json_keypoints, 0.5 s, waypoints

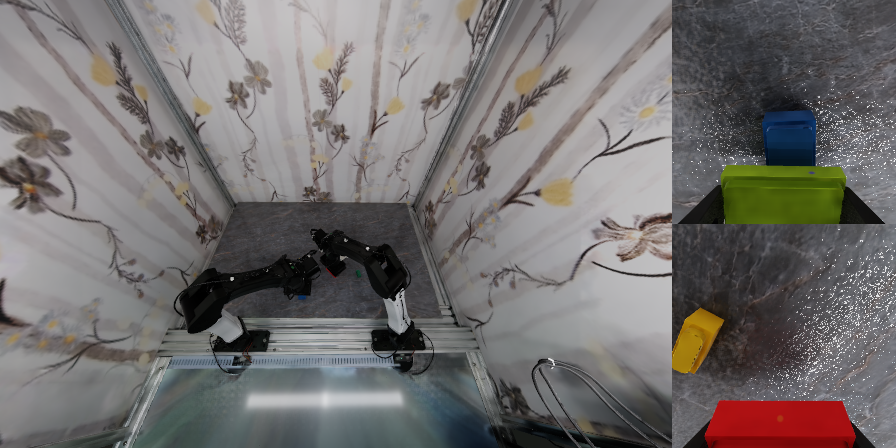R 280 -48 54, -2 1 -100, -74 -67 1, 63. L 187 95 51, 13 1 -99, -2 -100 -1, 62. Camera -127 -53 900, 63 -1 -78, -1 -100 1
{"right": {"points": [282.2, -49.0, 174.3, 310.6, -20.5, 53.9, 249.3, -76.2, 54.8]}, "left": {"points": [171.6, 93.6, 169.5, 186.6, 53.8, 50.0, 188.2, 136.0, 51.1]}}

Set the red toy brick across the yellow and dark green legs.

{"right": {"points": [315.3, -39.0, 176.8, 333.6, -33.4, 56.5, 293.7, -44.5, 57.1]}, "left": {"points": [175.3, 90.1, 172.9, 196.5, 71.2, 54.5, 194.4, 112.4, 54.8]}}
